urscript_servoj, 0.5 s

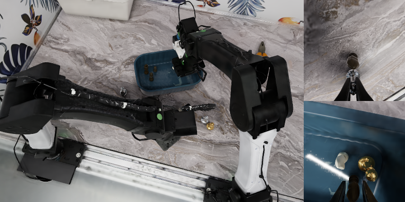R joints 32 124 94 -46 0 -3, 393 -56 29, 17 12 -98, 57 -82 0, 26. L joints -74 107 68 -40 -9 -34, 136 -45 35, 19 -14 -97, -62 -79 -1, 11. Camera -49 -50 722, 39 11 -92, 25 -97 -1
servoj([0.5663, 2.1695, 1.6352, -0.8050, -0.0048, -0.0452]) # right
rq_move(183) # right
servoj([-1.2844, 1.8658, 1.1883, -0.6924, -0.1532, -0.5909]) # left
rq_move(226) # left

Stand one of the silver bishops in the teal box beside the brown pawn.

servoj([0.5642, 2.0941, 1.7797, -1.0143, -0.0053, -0.0411]) # right
rq_move(181) # right
servoj([-1.2678, 1.7819, 1.3781, -0.9681, -0.1495, -0.6090]) # left
rq_move(255) # left
